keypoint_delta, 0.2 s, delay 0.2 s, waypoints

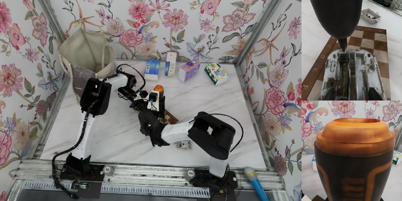R 45 679 468, 33 2 94, 94 -9 -32, 39. L -11 813 486, 77 43 -47, -52 0 -85, 42. Camera 859, 0 83 55, 100 0 0

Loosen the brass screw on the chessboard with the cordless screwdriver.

R500488501543490485469500510 L500501501506498508494498488
